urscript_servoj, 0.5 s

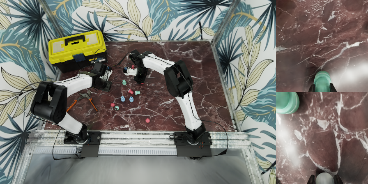R joints 37 131 105 -58 -4 -36, 368 -10 21, 3 12 -99, 96 -29 0, 24. L joints -19 89 47 -26 -1 1, 313 197 39, 34 -11 -93, -34 -94 -1, 17. Camera -159 -24 879, 46 2 -89, 1 -100 -2
servoj([0.6427, 2.2932, 1.8373, -1.0056, -0.0655, -0.6241]) # right
rq_move(188) # right
servoj([-0.3247, 1.5540, 0.8259, -0.4476, -0.0115, 0.0175]) # left
rq_move(209) # left

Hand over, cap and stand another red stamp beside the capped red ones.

servoj([0.6349, 2.1945, 1.9189, -1.1398, -0.0843, -0.6060]) # right
rq_move(255) # right
servoj([-0.3267, 1.5489, 0.8184, -0.4619, -0.0134, 0.0160]) # left
rq_move(255) # left
